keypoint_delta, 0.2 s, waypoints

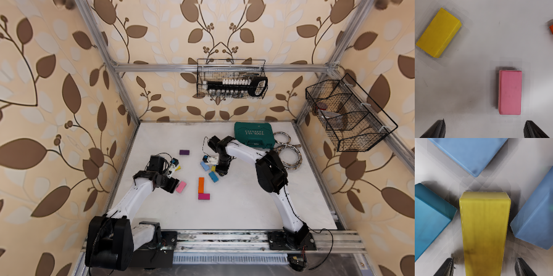R 79 871 475, 0 100 0, 31 0 95, 54. L -194 814 377, 20 91 36, 87 0 -49, 72. Camera 889, -1 77 63, 100 1 0

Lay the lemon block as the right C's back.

R500503499501500504499500496 L500500500504500498496500502
